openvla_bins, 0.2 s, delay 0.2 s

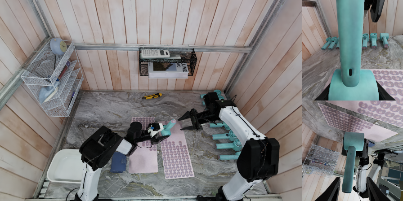R 155 121 802, -85 35 41, 19 91 -38, 49. L 79 172 876, 95 -13 27, 25 85 -47, 52. Camera 896, 3 -64 -76

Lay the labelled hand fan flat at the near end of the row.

125 128 132 123 128 133 133 129 127 129 127 131 129 30
